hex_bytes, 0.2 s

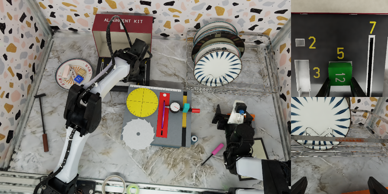R 360 799 330, 17 26 95, 99 -5 -16, 93. L -40 840 515, 5 94 34, 100 -3 -5, 31. Camera 887, 1 90 43, 100 -1 0

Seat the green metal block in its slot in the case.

8008008008008008000007F880480A8008008008B0
